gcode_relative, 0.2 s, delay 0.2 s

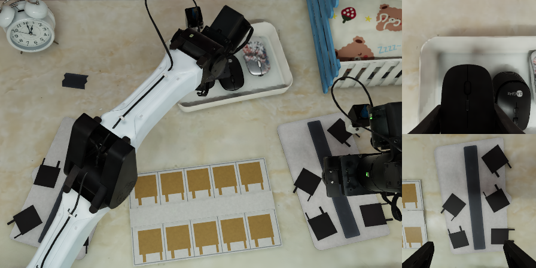R 244 -265 126, 28 7 -96, 10 -99 -4, 81. L 513 8 63, 50 9 -86, 20 -98 1, 55. Camera 10 13 868, 39 -1 -92, 0 -100 1

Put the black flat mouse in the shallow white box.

T1 G91 G1 X7.7 Y11.8 Z-16.1 A1.6 B2.8 C-8.5 S67.5
T2 G91 G1 X0.1 Y0.8 Z-8.9 A0.2 B0.5 C0.1 S44.2
